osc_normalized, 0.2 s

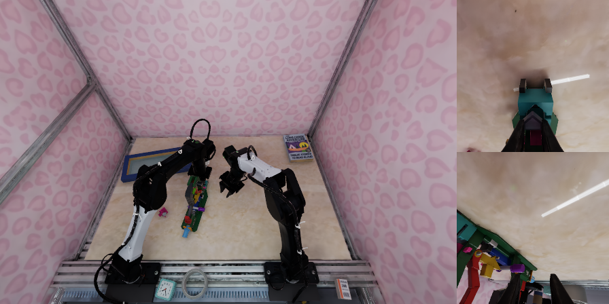R 309 -52 82, -20 38 -91, -64 -75 -17, 31. L 389 69 53, -7 1 -100, -22 -98 0, 19. Camera -114 -80 884, 64 1 -77, 0 -100 -2

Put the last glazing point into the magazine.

[0.000, 0.000, 0.000, 0.000, 0.000, 0.000, 0.32, 0.001, 0.000, -0.003, 0.000, 0.000, 0.000, 1.00]
